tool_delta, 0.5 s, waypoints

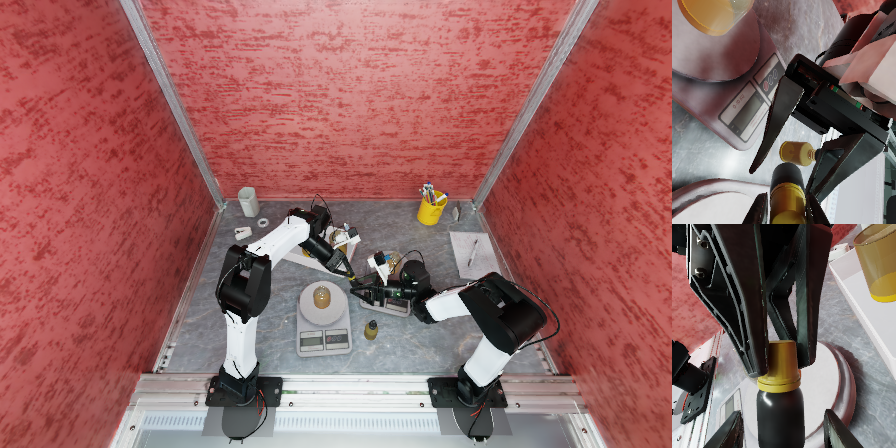R 63 759 391, -97 19 17, 25 53 81, 47. L 40 724 419, 73 59 -34, 27 -71 -64, 21. Camera 872, 0 76 65, 100 0 0

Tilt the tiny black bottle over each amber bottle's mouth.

R509499502500502498499 L500499500500500501488
